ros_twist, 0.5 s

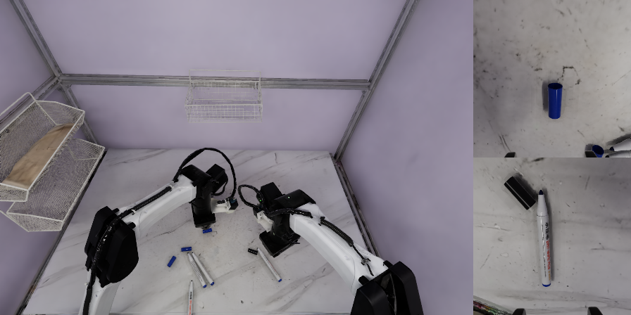R 240 -189 118, 0 -1 -100, 52 -86 0, 37. L 350 39 80, 2 0 -100, -97 -26 -2, 37. Camera -43 -49 823, 68 -3 -73, -1 -100 2

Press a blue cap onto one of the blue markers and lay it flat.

right_twist: {linear: {x: -0.003, y: 0.007, z: -0.054}, angular: {x: 0.10, y: -0.15, z: 0.01}}
right_gripper: {position: 0.041}
left_twist: {linear: {x: 0.000, y: 0.005, z: -0.042}, angular: {x: -0.17, y: -0.03, z: -0.01}}
left_gripper: {position: 0.041}
